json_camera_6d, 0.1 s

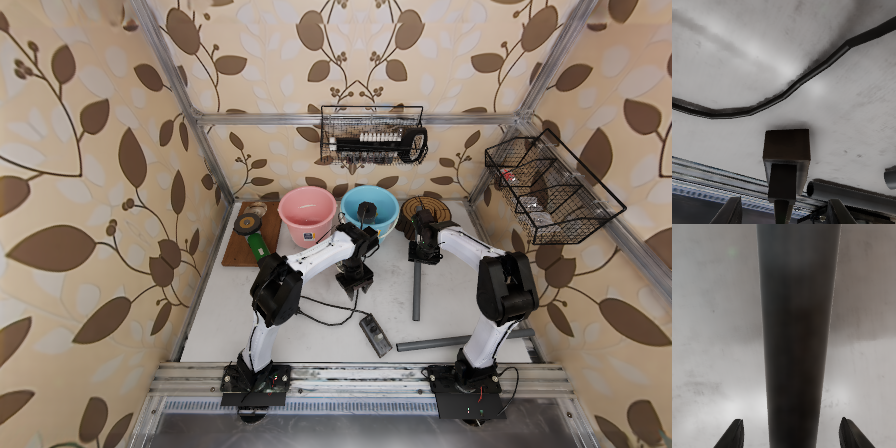R 306 133 950, 5 45 89, 98 13 -12, 50. L 68 224 824, 15 82 55, 87 -38 32, 46. Camera 888, -1 -63 -77
{"right": {"position": [0.306, 0.133, 0.950], "rotation": [0.172, -0.883, 0.437, 0.984, 0.132, -0.122], "gripper": 0.050}, "left": {"position": [0.068, 0.224, 0.824], "rotation": [-0.468, -0.434, 0.770, 0.870, -0.377, 0.317], "gripper": 0.046}}

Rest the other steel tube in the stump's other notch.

{"right": {"position": [0.305, 0.140, 0.950], "rotation": [0.173, -0.867, 0.467, 0.984, 0.128, -0.127], "gripper": 0.050}, "left": {"position": [0.068, 0.224, 0.824], "rotation": [-0.468, -0.434, 0.770, 0.870, -0.376, 0.317], "gripper": 0.046}}
